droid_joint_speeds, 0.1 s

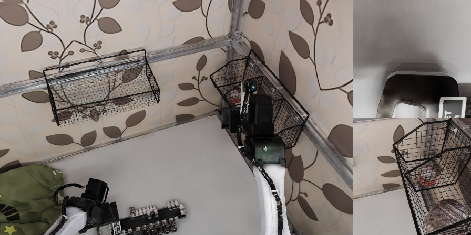R joints -18 81 110 -53 -2 0, 365 -419 453, 88 -25 -40, -28 -96 -1, 93. L joints -33 113 84 -44 -3 -30, 373 71 63, 27 -11 -96, -7 -99 9, 93. Camera -200 -15 1162, 63 -22 -74, -35 -94 -1

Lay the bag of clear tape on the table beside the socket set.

[-0.35, 0.65, 0.96, -0.50, -0.12, -0.12, 0.00, 0.11, -0.80, -0.57, 0.18, -0.38, 0.14, 0.00]
